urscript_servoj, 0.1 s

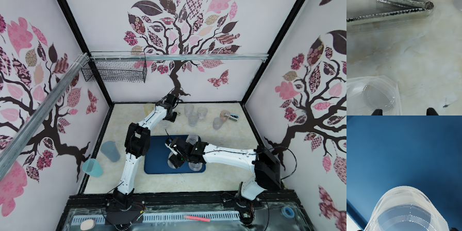R joints 62 95 66 -32 7 13, 209 41 110, 34 37 -86, 73 -68 -1, 69. L joints -28 133 119 -50 -4 -3, 503 67 102, 43 -12 -89, -37 -93 -6, 37. Camera -132 69 878, 64 -2 -76, -3 -100 1
servoj([1.0844, 1.6543, 1.1569, -0.5570, 0.1233, 0.2250]) # right
rq_move(61) # right
servoj([-0.4906, 2.3151, 2.0767, -0.8740, -0.0750, -0.0583]) # left
rq_move(150) # left

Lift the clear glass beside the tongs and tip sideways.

servoj([1.0848, 1.6619, 1.0984, -0.4882, 0.1190, 0.2177]) # right
rq_move(177) # right
servoj([-0.4784, 2.3445, 2.0374, -0.8158, -0.0686, -0.0588]) # left
rq_move(147) # left
